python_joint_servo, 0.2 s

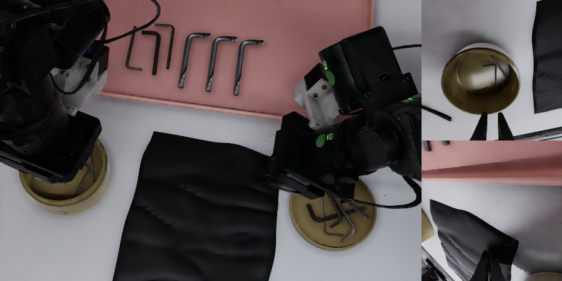R joints 24 101 51 -17 -27 41, 292 -85 18, 10 57 -81, -16 -80 -58, 0. L joints -28 102 75 -64 3 -5, 273 144 73, -5 -3 -100, -40 -92 4, 10. Camera 3 1 701, 44 -3 -90, -1 -100 3
right.servo_j([0.425, 1.767, 0.884, -0.292, -0.473, 0.714])
right.gripper.move(0.000)
left.servo_j([-0.496, 1.787, 1.316, -1.113, 0.047, -0.095])
left.gripper.move(0.010)

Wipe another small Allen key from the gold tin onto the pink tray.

right.servo_j([0.424, 1.769, 0.887, -0.316, -0.460, 0.707])
left.servo_j([-0.497, 1.902, 1.306, -0.999, 0.061, -0.115])
